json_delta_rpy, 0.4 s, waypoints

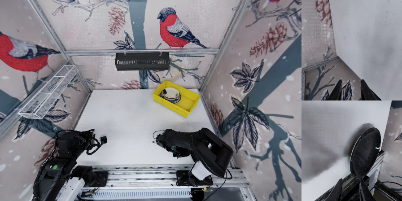R 126 -284 56, -3 -69 -72, -3 -72 69, 29. L 218 297 175, 82 0 -57, -57 1 -82, 30. Camera -52 -56 795, 64 0 -77, -1 -100 -1

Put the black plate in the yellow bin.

{"right": {"position": {"x": -1.5, "y": -39.4, "z": -33.3}, "rotation": {"roll": -0.7, "pitch": 0.1, "yaw": 0.6}}, "left": {"position": {"x": 0.0, "y": -0.1, "z": 0.1}, "rotation": {"roll": 0.0, "pitch": -0.1, "yaw": 0.1}, "grip": 0.33}}
